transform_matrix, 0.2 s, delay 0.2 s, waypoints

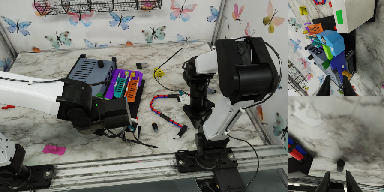R 144 -319 32, -25 -12 -96, 42 -91 0, 29. L 130 24 165, 72 -7 -69, -62 38 -69, 22. Camera -307 -70 685, 69 -6 -72, -10 -100 -1
right matrix: 0.872 0.423 -0.247 0.144 0.407 -0.906 -0.116 -0.319 -0.273 0.000 -0.962 0.032; gripper: 0.029
left matrix: -0.309 -0.617 0.724 0.130 -0.923 0.379 -0.071 0.024 -0.231 -0.690 -0.686 0.165; gripper: 0.022

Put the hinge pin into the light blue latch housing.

right matrix: 0.878 0.419 -0.230 0.146 0.403 -0.908 -0.118 -0.321 -0.258 0.011 -0.966 0.016; gripper: 0.030
left matrix: -0.307 -0.617 0.725 0.130 -0.924 0.377 -0.070 0.024 -0.230 -0.691 -0.686 0.166
